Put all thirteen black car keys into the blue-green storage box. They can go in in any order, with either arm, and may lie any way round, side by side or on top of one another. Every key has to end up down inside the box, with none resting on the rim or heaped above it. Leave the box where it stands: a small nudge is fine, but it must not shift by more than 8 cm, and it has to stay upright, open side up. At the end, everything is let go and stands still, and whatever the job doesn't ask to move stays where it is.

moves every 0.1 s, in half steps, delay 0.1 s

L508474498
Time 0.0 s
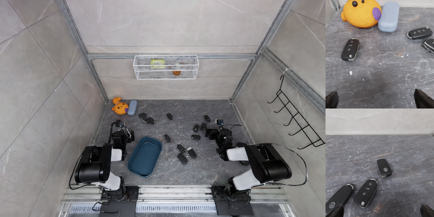C550 R589703376501536593600498500091 L434712368488549586599503512091

L517448497
L561424488493498493477
L599414482485492487477
L632444466464484478488
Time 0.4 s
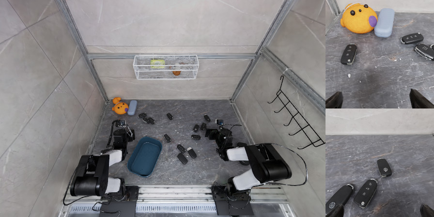C550 R589703376501536593600498500091 L444700368492548587600501509068

L634484448444474472500
L625522432425462469500
L618538425416454470500
L616546421411448471500
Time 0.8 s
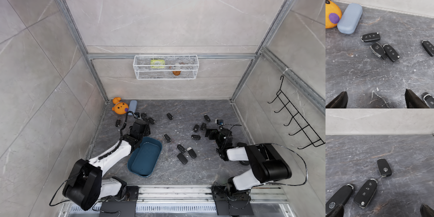C550 R589703376501536593600498500091 L474692365500568573598486514068

L616542417411444474500
L619534414411442478500
L624528410412444480500
L628530407416446485500
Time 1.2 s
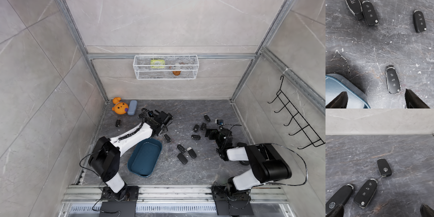C550 R589703376501536593600498500091 L500693361500591542590482539068

L625530404417450490500
L620550407427456497500
L615564411437462501500
L575588421452472506500
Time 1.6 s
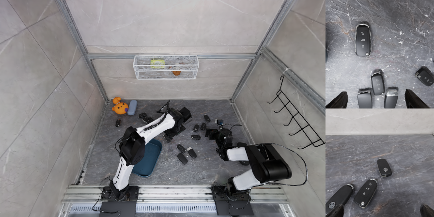C550 R589703376501536593600498500091 L526699354505599513580488559068

L545602436467482509500
L510592456479488510500
L497582476488490507500
L495556487492492504500
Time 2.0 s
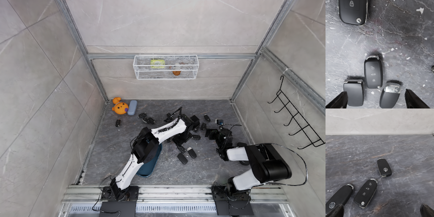C550 R589703376501536593600498500091 L532712347502600501576498565068

L494536491495494504500
L496518495495496504500
L491516492494498506500
L488516489493498507500
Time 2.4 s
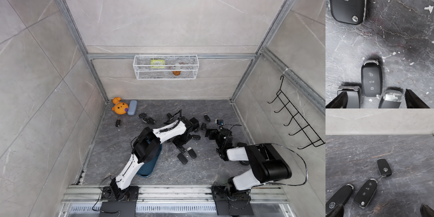C550 R589703376501536593600498500091 L533715347503600502575496566068

L488516489493498507500
L488514489494498506500
L490510491494498506500
L490504491497500505500
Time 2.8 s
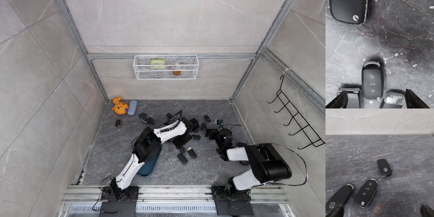C550 R589703376501536593600498500091 L532716347502600500575498566068

L492502494
L495502497
L494502498
L497502498
